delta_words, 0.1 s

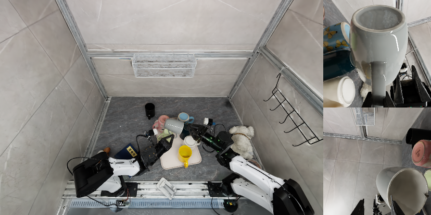R 163 641 389, -76 -1 65, 5 100 8, 33. L 62 693 353, 68 1 74, 23 -95 -20, 14. Camera 891, 0 77 64, 100 0 0

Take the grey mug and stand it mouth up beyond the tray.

R left 8 up 36 away 10 tipaway 7 ccw 1 tipleft 5 open 1 L right 5 up 52 away 15 tipaway 2 ccw 4 tipright 11 close 14
